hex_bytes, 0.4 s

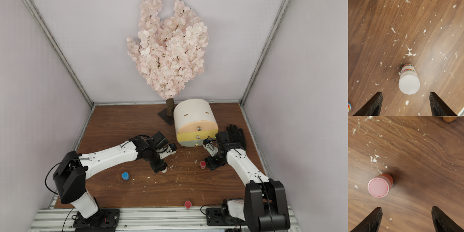R 190 828 364, -12 97 22, 87 0 49, 66. L -88 793 349, 24 96 13, 47 1 -88, 66. Camera 890, -2 77 64, 100 3 0

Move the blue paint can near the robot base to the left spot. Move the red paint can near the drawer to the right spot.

9146408648817F862D4B55707017D787F7EC5F24C9
